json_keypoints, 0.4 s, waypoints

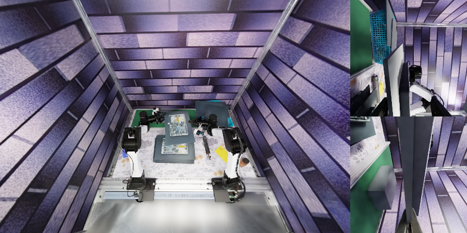R 424 -63 191, 15 99 -1, 4 0 100, 3. L 480 146 207, 28 -96 1, 1 2 100, 54. Camera -99 47 920, 63 1 -78, 0 -100 -2
{"right": {"points": [406.2, -182.0, 192.6, 423.6, -63.4, 179.7, 424.5, -63.3, 203.1]}, "left": {"points": [446.1, 261.5, 205.2, 480.6, 147.1, 243.6, 479.6, 145.8, 169.7]}}

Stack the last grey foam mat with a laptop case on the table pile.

{"right": {"points": [406.2, -182.2, 197.1, 421.7, -63.1, 187.7, 421.7, -63.2, 207.7]}, "left": {"points": [437.1, 291.2, 197.7, 467.6, 175.3, 235.7, 467.8, 175.0, 161.0]}}
